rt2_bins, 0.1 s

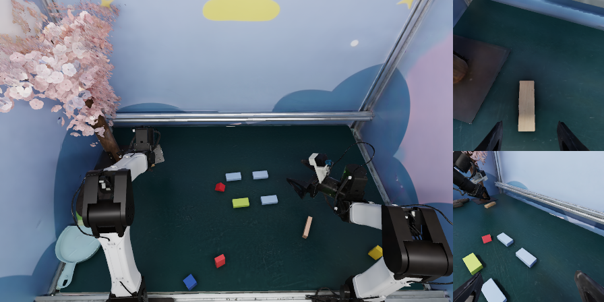R 387 -201 149, 65 73 -19, 74 -67 -2, 95. L 529 355 66, 64 23 -74, 33 -94 -1, 59. Camera -112 56 876, 63 -1 -77, -1 -100 0

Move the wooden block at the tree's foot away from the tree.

0 128 128 128 128 128 128 1 128 128 128 128 128 128 100
